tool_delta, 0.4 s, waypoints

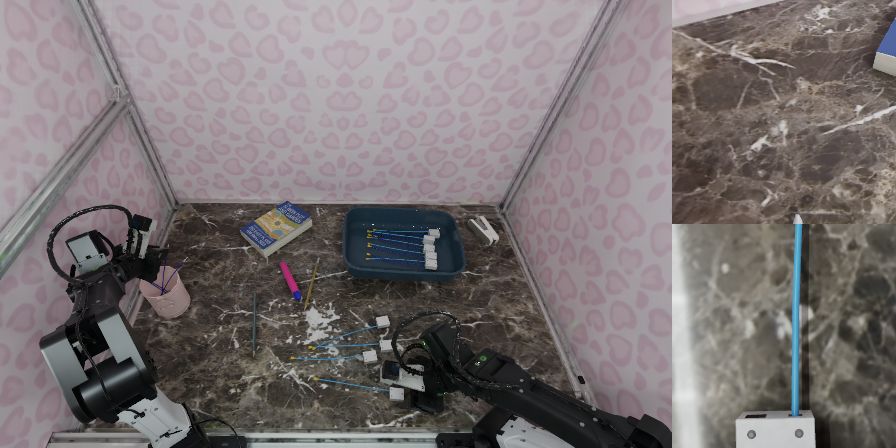R 178 859 253, -51 86 5, 12 2 99, 55. L -425 723 540, 21 53 82, 96 6 -28, 22. Camera 890, 2 75 66, 100 -3 0

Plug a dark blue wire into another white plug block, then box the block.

R498497509500503497499 L473502518496494494501
